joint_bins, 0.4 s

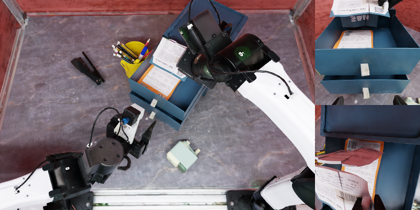R joints 38 93 99 -66 8 66, 325 -84 261, 48 17 -86, -40 -83 -39, 11. L joints -67 56 30 5 -31 -12, 205 42 200, 79 -53 -33, -56 -83 -2, 55. Camera -18 0 822, 39 1 -92, -1 -100 -1

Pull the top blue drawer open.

156 147 130 107 145 161 20 128 128 128 127 128 128 162
